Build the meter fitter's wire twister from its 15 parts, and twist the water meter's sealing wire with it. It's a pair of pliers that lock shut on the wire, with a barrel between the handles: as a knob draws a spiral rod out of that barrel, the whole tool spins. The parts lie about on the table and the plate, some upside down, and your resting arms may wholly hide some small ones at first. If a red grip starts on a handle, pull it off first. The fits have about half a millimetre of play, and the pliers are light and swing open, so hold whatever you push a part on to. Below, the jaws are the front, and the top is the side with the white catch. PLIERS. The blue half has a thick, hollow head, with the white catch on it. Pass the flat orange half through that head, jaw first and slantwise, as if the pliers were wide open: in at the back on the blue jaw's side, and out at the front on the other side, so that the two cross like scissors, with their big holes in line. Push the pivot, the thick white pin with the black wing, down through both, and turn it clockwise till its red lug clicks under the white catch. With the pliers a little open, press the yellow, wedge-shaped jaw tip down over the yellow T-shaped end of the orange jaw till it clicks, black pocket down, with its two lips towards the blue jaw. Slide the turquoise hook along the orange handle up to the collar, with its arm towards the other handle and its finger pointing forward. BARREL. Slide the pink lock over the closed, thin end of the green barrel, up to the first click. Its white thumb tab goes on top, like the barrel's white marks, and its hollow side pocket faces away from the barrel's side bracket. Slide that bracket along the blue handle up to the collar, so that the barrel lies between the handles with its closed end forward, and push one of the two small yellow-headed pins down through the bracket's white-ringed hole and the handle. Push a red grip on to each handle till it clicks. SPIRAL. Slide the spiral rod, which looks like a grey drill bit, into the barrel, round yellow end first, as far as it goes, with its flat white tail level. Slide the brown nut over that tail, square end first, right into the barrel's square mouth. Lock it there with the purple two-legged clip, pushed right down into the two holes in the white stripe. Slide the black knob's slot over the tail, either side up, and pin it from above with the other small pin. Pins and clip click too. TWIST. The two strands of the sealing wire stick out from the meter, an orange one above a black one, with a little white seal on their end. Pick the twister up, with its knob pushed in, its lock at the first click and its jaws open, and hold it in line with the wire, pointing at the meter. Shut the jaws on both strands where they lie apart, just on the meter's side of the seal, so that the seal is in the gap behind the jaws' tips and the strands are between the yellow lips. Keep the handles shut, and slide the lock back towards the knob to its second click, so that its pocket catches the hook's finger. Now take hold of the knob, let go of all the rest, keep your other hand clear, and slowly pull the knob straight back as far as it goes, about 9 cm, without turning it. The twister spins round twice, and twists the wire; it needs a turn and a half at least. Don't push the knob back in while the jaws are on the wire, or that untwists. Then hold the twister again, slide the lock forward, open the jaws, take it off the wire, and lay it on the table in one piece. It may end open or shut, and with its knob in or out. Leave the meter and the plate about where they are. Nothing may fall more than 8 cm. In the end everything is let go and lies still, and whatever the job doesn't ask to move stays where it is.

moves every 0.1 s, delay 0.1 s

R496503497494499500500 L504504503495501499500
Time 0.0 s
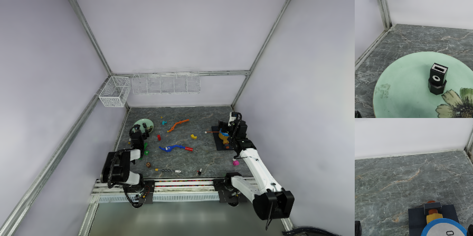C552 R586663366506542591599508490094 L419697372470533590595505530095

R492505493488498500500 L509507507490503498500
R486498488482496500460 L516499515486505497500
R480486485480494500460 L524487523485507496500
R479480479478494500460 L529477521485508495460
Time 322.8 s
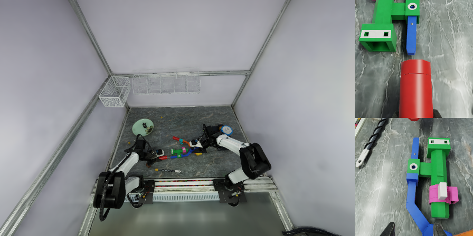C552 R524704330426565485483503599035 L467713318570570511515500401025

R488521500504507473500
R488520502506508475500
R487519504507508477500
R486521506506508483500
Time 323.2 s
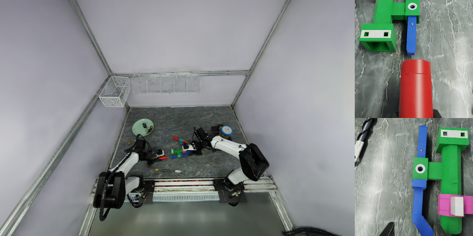C552 R518708327442581490484501599035 L467713318570570511516500401025

R488523508505507489500
R490521510504506494500
R491518511504504497500
R491517509504503498500
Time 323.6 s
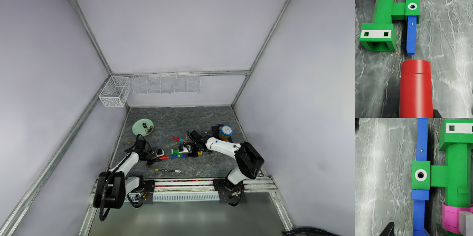C552 R514712326449586493487501599035 L467713318570570511516500401025

R492516506503502499500
R493516505
R496515504
R498517503
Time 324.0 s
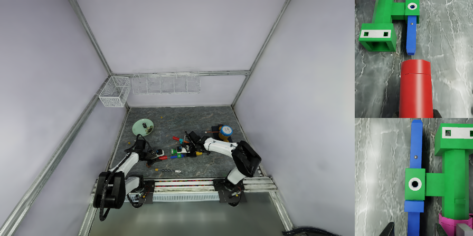C552 R512714327448586495488499599035 L467713318570570511516500401025

R499518501501500498500
R499517500
R500515501
R501512501
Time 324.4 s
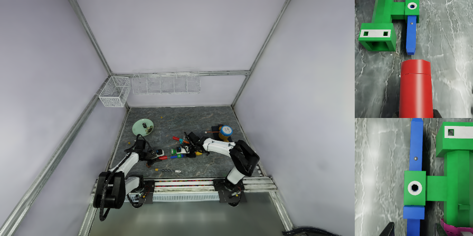C552 R511716327449586494488499599035 L467713318570570511516500401025

R501511502
R502511502
R502511502
R502510501
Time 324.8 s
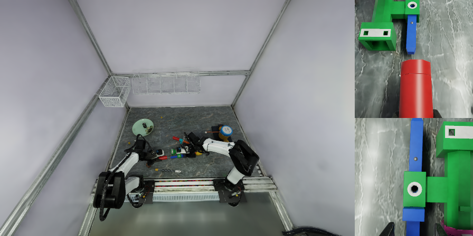C552 R511718327449586494488499599035 L467713318570571511516500401025

R501506501
R500502501
hold
hold
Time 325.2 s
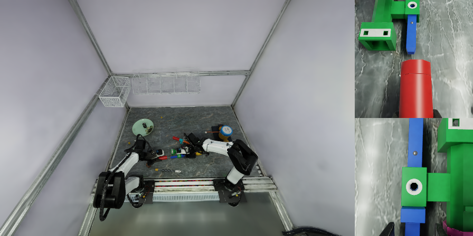C552 R512719327450586496488498599035 L467713318570571511516500401025

hold
hold
R500500499499500499464 L496499502500501502490
R500500499499500499464 L492499505501502504490
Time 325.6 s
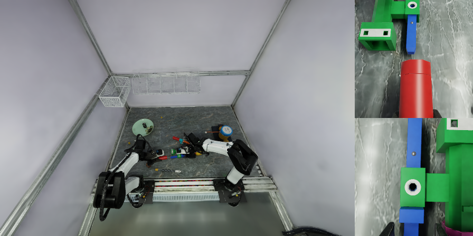C552 R512719327450586496488498599014 L467713318570571510516499401025

R501498499499500499485 L494503509502502504490
R501497499499500499489 L498503515504502503490
R501497499499500499488 L500502515505501502490
R501495499499500499488 L503501515506501501490
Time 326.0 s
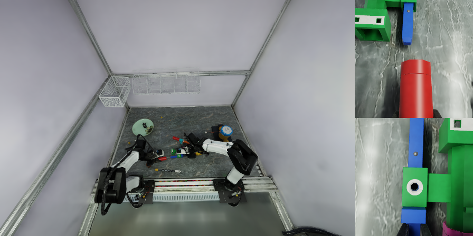C552 R512719327450586496488498599012 L466716318568573507515496401025

R501493499 L506499513506501501490
R501491499 L508501510505501500490
R501490499 L508502508503500500490
R500488500 L508502505
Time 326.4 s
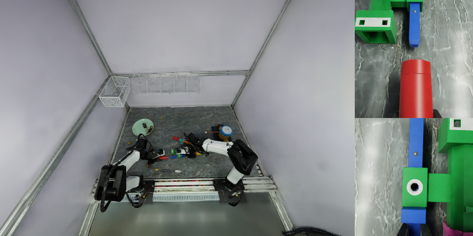C552 R512719327451587495488499599012 L467717320567573509514499401025

R499486501 L509501502501501500490
R499486502 L507500502
R498487503 L504499504
R497488503 L502499504
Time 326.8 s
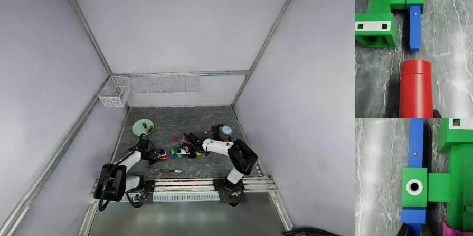C552 R512719326452587494488501599012 L469717319567574508514498401025

R497487503 L501499504
R497488503 L501499503
R497488503 L501499503
R497488504502500502490 L501499503
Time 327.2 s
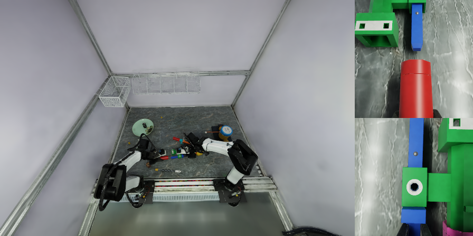C552 R513718326452588493488501599012 L469717320567574509514499401025

R497490504502500503490 L501499502
R496491504503500503490
R496492504503500503490
R496494504502500503490
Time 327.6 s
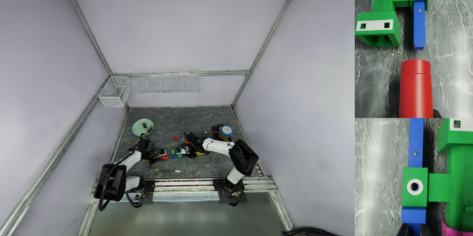C552 R513717326452588493488501599012 L469717320567573509514500401025

R496496504502500503490
R496497504
R496497503
R497497503
R497498503
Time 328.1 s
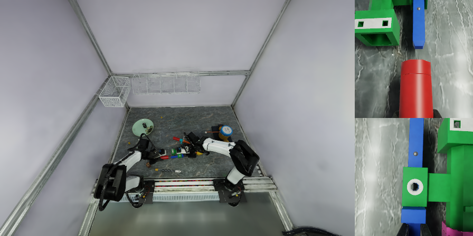C552 R512716327451587494488500599012 L469717320567573509514500401025

R498499502
hold
hold
hold
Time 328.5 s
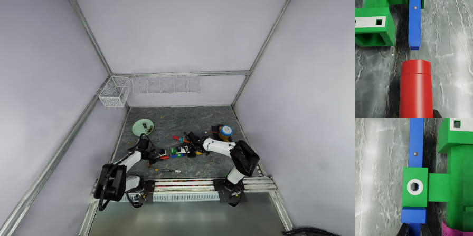C552 R512715327450587496488498599012 L469717320567573509514500401025

R500501498
R500501498
R501501498
R501501499
hold
R500501498
R500501498 L501499501
R501501498 L503499502
L505499502
L506498504499500500490
R501501499 L505498505
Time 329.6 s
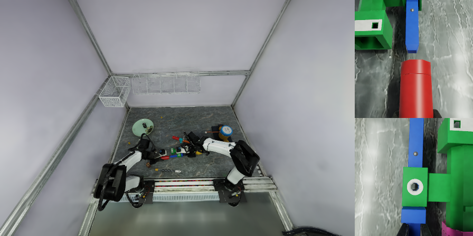C552 R511715327450586495488499599012 L471717319567574508512499401025

L504498505
L503498505
L502498505
L501498505
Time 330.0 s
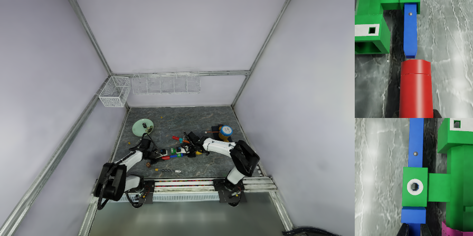C552 R511715327450586495488499599012 L471717320567574507512498401025

L501498505
L500498505
L501498504
L500499503
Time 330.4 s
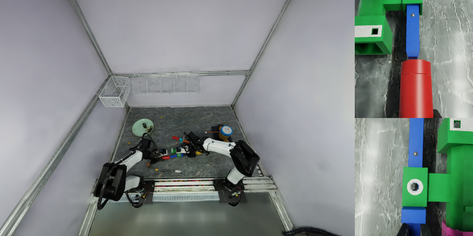C552 R511715327450586495488499599012 L472717320567574508513499401025

L500499502
hold
hold
hold
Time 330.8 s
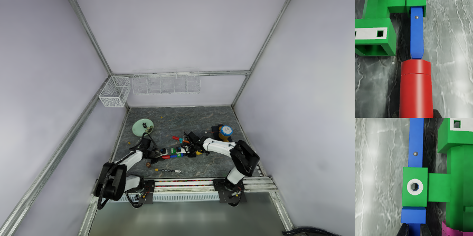C552 R512715327450586495488499599012 L472717321567574508513499401025

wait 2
L503502498498500497490
L506502496496500495490
L507503496496500496490
L508502496497500497490
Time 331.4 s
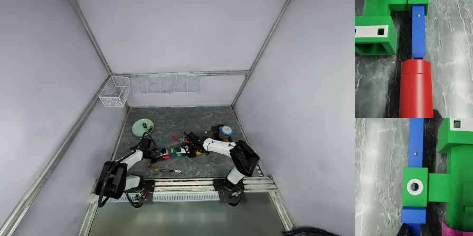C552 R512716327450586495488499599012 L472718321567574507514497401025

L510501496498501497490
R499500500 L511501495498501497490
L508501495499500497490
R498499502 L506498498
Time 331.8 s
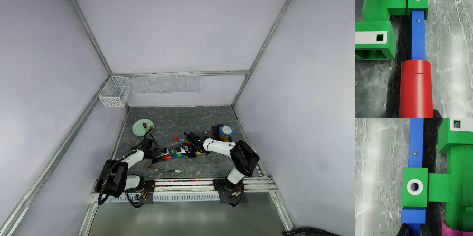C552 R512716327451587494489500599012 L474718321568573506513495401025

R499499502 L504497501501500498490
R498499502 L503497501
R498499502 L503497501502501498490
R498499502 L503497501502501498490
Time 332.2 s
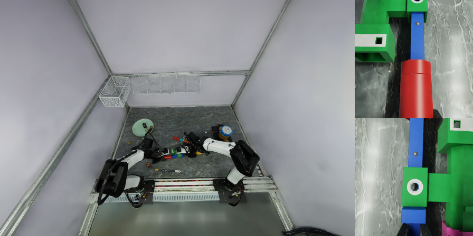C552 R512716327451587494489500599012 L475718321568573506514495401025

R498499502 L503497501502501498490
R498499502 L503497501502501498490
R498499502 L503497501502501498490
R499500501 L503497501
R498499501 L503497500
L502498500
L502498500
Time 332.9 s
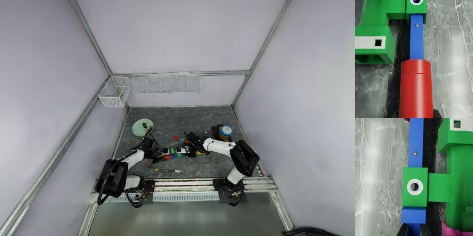C552 R512716327450587495489499599012 L475717321569572506513496401025

hold
L500500497
R501501498 L500501497
R501501498 L500501497
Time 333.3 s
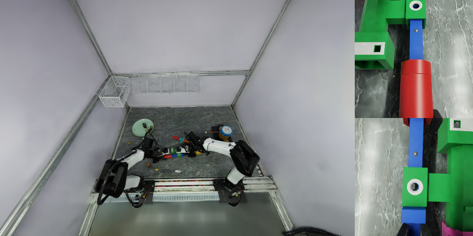C552 R511715328449586496489498599012 L475717322569572507513498401025

R502501498 L501499498499499502490
R502501498 L503498500500499505490
R496498499500499501490 L507494503502499505490
R492495501501498503490 L510491506504500504490
R491494503502499504490 L512492510503499502490
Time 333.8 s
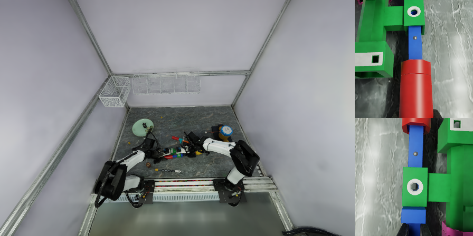C552 R511715326449586494487499599012 L478716320567574506511498401025

R492494505502500504490 L514493513503499500490
R492494505502500504490 L517493514504499499490
R491493506502500504490 L519493515505500498490
R489492507503500505490 L521492516505500498490
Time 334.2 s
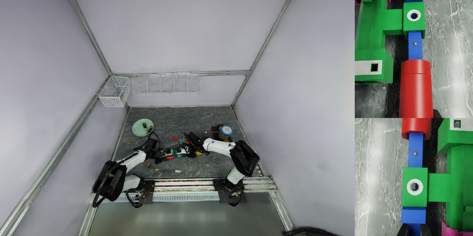C552 R513716325451587492487502599012 L480717320565575505512496401025

R486491508504499506490 L518491518506500498490
R483490509505499508490 L514490518507500498490
R480488510505499509490 L512489519507499497490
R479488510505499509490 L511489519507499497490
